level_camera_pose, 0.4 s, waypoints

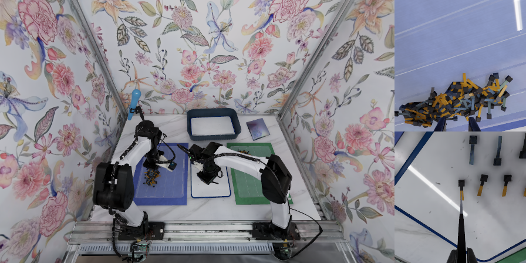R 67 790 350, 3 100 -2, 69 -1 72, 8. L -202 782 415, 0 100 0, -33 0 -95, 20. Camera 873, 1 76 64, 100 -1 0
R517698338503600498569499572008 L450696354500600500467500405020

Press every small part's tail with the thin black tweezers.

R517695337502600499569500572000 L450696354500600500468500405021
